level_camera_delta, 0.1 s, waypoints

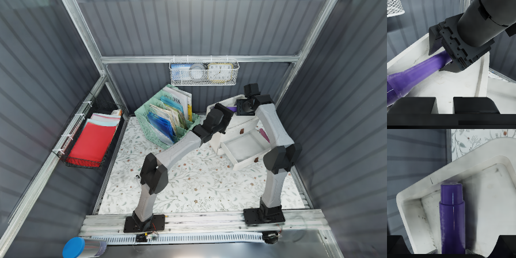R 240 631 644, 4 78 63, 0 63 -78, 41. L 172 645 533, 65 34 68, 72 1 -70, 0. Camera 899, -1 79 62, 100 1 0

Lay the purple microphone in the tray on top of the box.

R498496498499498499516 L496530496493499505500
